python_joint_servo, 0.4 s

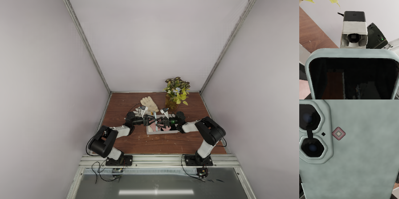R joints 29 101 34 67 -68 46, 233 12 178, -14 99 -1, 68 9 -73, 74. L joints -25 86 28 58 58 -46, 257 33 204, 14 -99 -1, -68 -11 73, 74. Camera -132 59 893, 65 1 -76, 0 -100 -1
right.servo_j([0.511, 1.755, 0.586, 1.163, -1.193, 0.809])
right.gripper.move(0.074)
left.servo_j([-0.431, 1.504, 0.484, 1.011, 1.008, -0.811])
left.gripper.move(0.074)

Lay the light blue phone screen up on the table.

right.servo_j([0.512, 1.743, 0.590, 1.132, -1.192, 0.800])
right.gripper.move(0.094)
left.gripper.move(0.056)
